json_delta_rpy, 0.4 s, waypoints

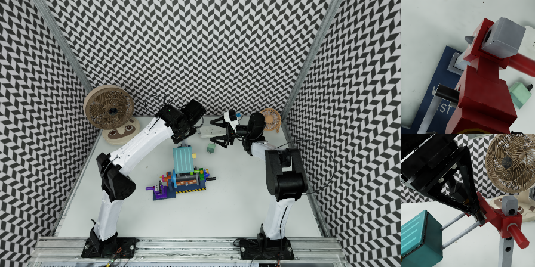R 409 -104 255, 4 100 0, 100 -4 0, 92. L 400 31 249, 54 11 -84, 49 -85 21, 43. Camera -114 -60 871, 64 1 -77, 1 -100 -1

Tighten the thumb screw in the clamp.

{"right": {"position": {"x": -0.1, "y": 0.0, "z": 0.1}, "rotation": {"roll": 0.0, "pitch": 0.1, "yaw": 0.1}, "grip": 1.00}, "left": {"position": {"x": -1.6, "y": 0.9, "z": 16.7}, "rotation": {"roll": -2.9, "pitch": -1.5, "yaw": 0.0}}}
